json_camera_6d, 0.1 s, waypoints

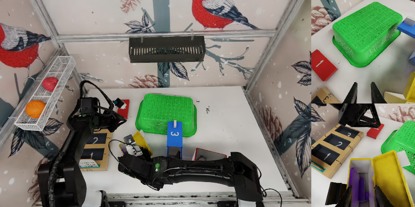R -103 208 742, -41 -20 89, 86 -40 31, 32. L -161 79 848, 62 2 79, 63 59 -51, 19. Camera 894, -3 -63 -78
{"right": {"position": [-0.103, 0.208, 0.742], "rotation": [-0.293, -0.895, -0.337, 0.864, -0.399, 0.308], "gripper": 0.032}, "left": {"position": [-0.161, 0.079, 0.848], "rotation": [0.474, -0.807, -0.354, 0.627, 0.591, -0.508], "gripper": 0.019}}

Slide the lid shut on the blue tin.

{"right": {"position": [-0.102, 0.209, 0.744], "rotation": [-0.293, -0.896, -0.333, 0.864, -0.397, 0.309], "gripper": 0.033}, "left": {"position": [-0.161, 0.079, 0.848], "rotation": [0.474, -0.806, -0.356, 0.619, 0.592, -0.516], "gripper": 0.021}}
